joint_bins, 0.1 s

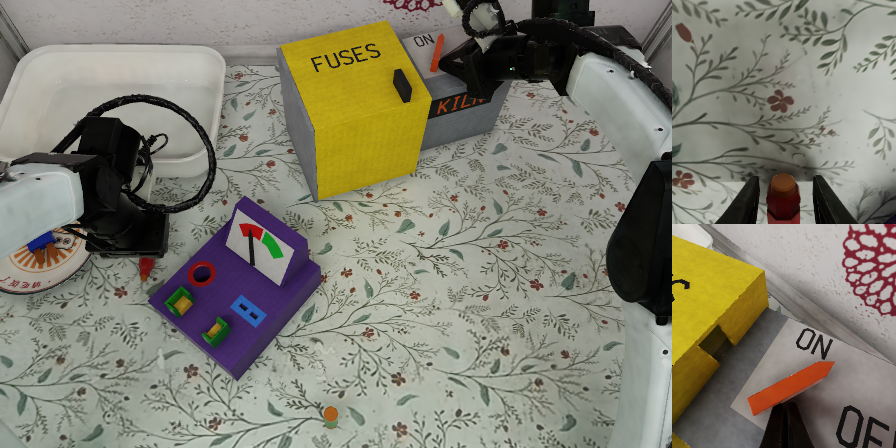R joints 3 135 120 -32 -35 -29, 597 -168 153, 55 61 -58, 74 -67 0, 2. L joints -3 108 67 -40 -1 -5, 364 278 18, 18 -1 -98, 0 -100 1, 36. Camera 15 5 708, 49 -1 -87, -1 -100 0

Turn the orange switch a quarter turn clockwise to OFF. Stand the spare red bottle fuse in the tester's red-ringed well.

129 130 131 126 129 129 4 128 128 128 128 129 128 0
